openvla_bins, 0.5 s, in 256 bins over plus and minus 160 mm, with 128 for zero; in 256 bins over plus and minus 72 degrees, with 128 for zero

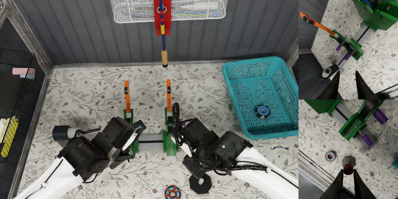R 140 194 767, -13 33 94, 72 -62 32, 23. L -104 138 763, 6 0 100, 60 80 -4, 33. Camera 924, -7 -53 -85

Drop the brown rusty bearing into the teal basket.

195 50 153 139 144 161 53 128 128 128 128 128 128 94
